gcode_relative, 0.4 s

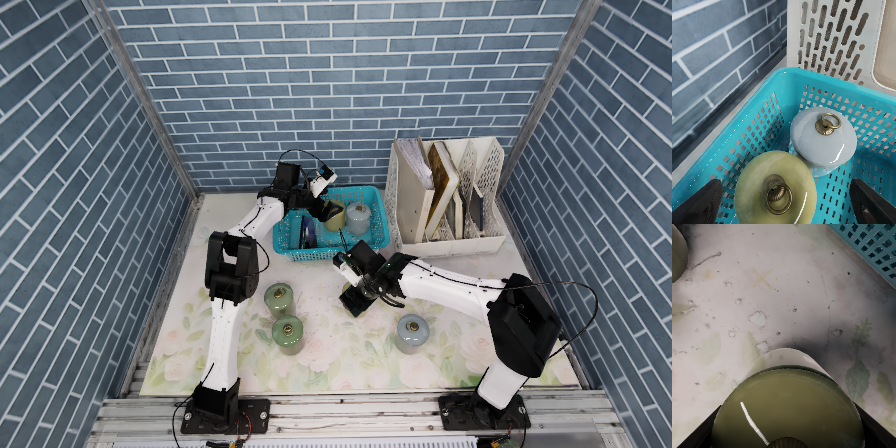R 271 -19 86, 27 26 -93, 71 -70 1, 82. L 576 49 141, 42 -75 -52, -87 -50 2, 89. Camera -125 29 883, 63 1 -78, -1 -100 -2

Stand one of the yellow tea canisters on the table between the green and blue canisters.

T1 G91 G1 X0.4 Y0.3 Z-5.0 A0.0 B0.3 C-0.2 S66.0
T2 G91 G1 X0.0 Y0.0 Z0.0 A0.0 B0.0 C0.0 S89.8
